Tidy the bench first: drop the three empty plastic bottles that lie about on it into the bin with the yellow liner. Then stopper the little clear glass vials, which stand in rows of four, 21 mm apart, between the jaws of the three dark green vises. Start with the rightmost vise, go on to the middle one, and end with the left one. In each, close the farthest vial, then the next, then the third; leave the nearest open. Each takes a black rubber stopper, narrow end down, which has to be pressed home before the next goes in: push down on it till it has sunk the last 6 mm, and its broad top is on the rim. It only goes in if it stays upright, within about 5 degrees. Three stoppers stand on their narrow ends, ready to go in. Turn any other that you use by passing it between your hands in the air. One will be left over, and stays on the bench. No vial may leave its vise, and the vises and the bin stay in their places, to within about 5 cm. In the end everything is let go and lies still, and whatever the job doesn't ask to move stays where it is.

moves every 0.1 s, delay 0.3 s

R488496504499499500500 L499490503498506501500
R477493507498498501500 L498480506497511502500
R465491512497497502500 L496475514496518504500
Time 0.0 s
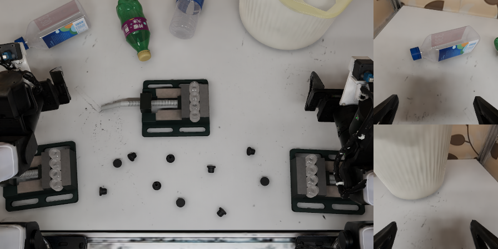C570 R571694346500532595600501500094 L415700349489554584599494516094

R463489515497498503500 L498472523496524504500
R464493516496499503500 L500483525494529505500
R465499515494499503500 L503494523491532505500
R465504514492499502500 L505502520490533505500
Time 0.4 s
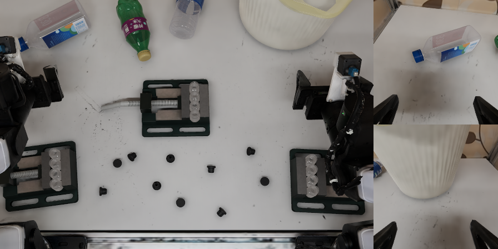C570 R560693348494534594600502506094 L411694352496557582600497507094

R465503513493499502500 L505501519491533504500
R463501514493499502500 L504498519492533504500
R463502514494499503500 L503497519492533504500
R462502514494499503500 L503499518492533504500
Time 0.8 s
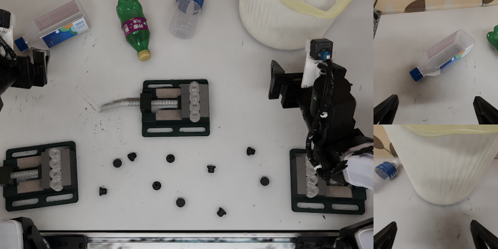C570 R547692353488540591599504511094 L408694361513565575598501482094

R463502513494499503500 L504501516492533503500
R462501513493499502500 L504504513491533502500
R461500514493498502500 L503505511490532502500
R461501514493498502500 L503506509490532502500
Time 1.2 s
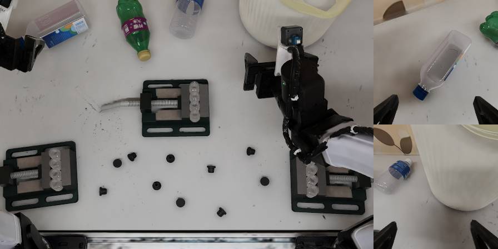C570 R534693358483545588599507516094 L406693371529571564589505455094

R461503513493498502500 L503508506489531501500
R461505511493498502500 L506516498489530500500
R461504511493498502500 L508523491488528499500
R460503512493497502500 L510519484490520497500
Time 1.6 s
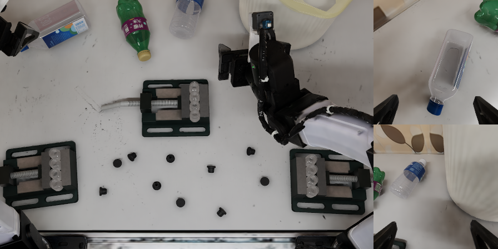C570 R520692363478549584598510520094 L404694381540578549573506432094

R460502512493497502500 L510510484493513496500
R459503512493496502500 L509500486496507496500
R458504510492496502500 L507495492498504496500
R457505509492495502500 L506494495499503496500
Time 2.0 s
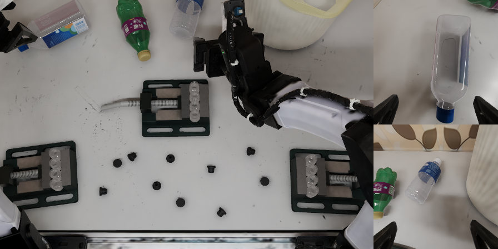C570 R507693368474553581597513522094 L404701381546583533557501418094

R456505508491495502500 L505494496499502496500
R456506508491494502500 L505494498500502496500
R456506508491494502500 L503496499500501496500
R457508507491494502500 L502499499
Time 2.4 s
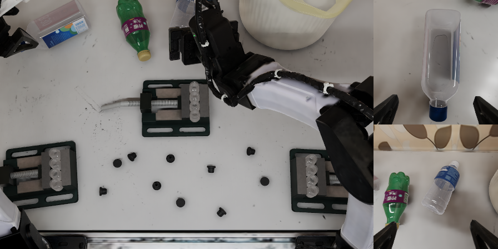C570 R494693373470556577595516526094 L405701379547583530554500416094

R457509506491494501500
R470509501492496501500 L500502500
R473509500493496501500 L500503500
R477510500493497500500 L500503500
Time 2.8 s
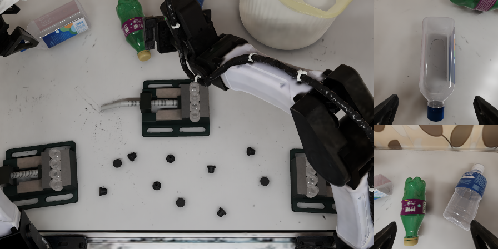C570 R481693379464559572593520530094 L406699379550581530553498415094

R474508503494497501500 L499502501
R478507501495497501500
R484511497495497501500
R488513497495497500500
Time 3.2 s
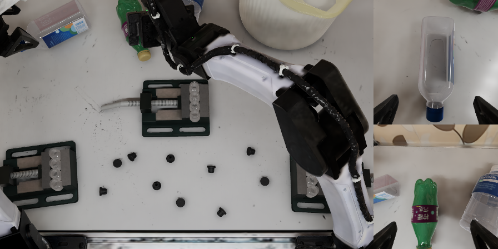C570 R473694381462562569593522531094 L406700378551581530553497415094

R489513498496497501500
R489512499497497501500
R490511499497498501500
R489509500498498502500
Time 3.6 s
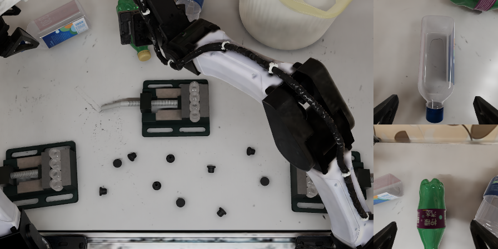C570 R470697381461564566592523532094 L406700379551581529553497415094

R489508500498498502500
R490506499498498502500
R491503499
R492500499
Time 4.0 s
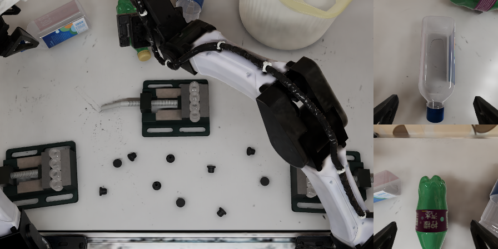C570 R469701381460566564592524532094 L406700379551581530553497415094

R493499499
R493499499
R493500499
R495501498
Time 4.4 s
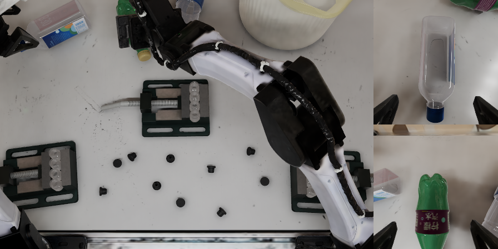C570 R468701382460566564591524533094 L406700379551581530553497415094

R497502497
R498502498
hold
hold
